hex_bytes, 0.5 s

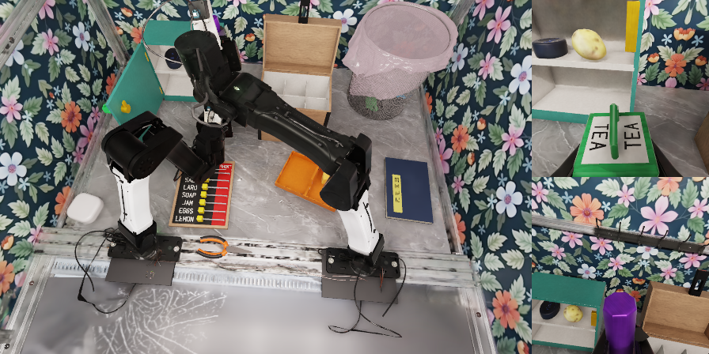R -104 460 588, 1 11 99, 99 -16 0, 18. L -156 759 627, -6 9 99, 100 -1 6, 46. Camera 878, 0 89 46, 100 0 0

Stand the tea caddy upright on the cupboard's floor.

800800800800800800FEC7905A29E38CD7E47EF91B
